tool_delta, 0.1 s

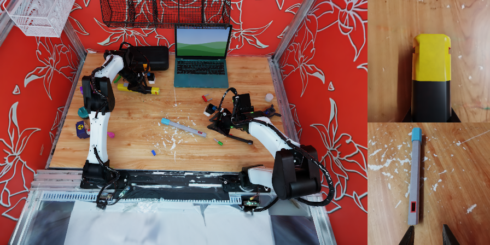R 128 781 395, -65 71 26, 36 -1 93, 31. L -204 854 636, 49 87 -6, -12 0 -99, 33. Camera 869, 1 89 46, 100 -1 0

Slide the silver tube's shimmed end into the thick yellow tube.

R500500500500500500499 L503499498500501500488
